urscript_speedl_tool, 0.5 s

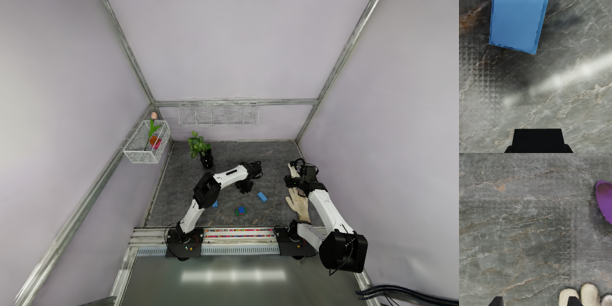R 369 760 408, -6 78 62, 100 0 10, 47. L 86 838 369, -2 100 -2, 90 1 -43, 30. Camera 900, 0 78 63, 100 0 0

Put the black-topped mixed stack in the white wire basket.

speedl(in_tool([0.000, 0.000, 0.000, 0.00, 0.00, 0.00]), a=5) # right
rq_move(124) # right
speedl(in_tool([-0.097, 0.021, -0.036, 0.00, -0.01, -0.73]), a=5) # left
rq_move(209) # left
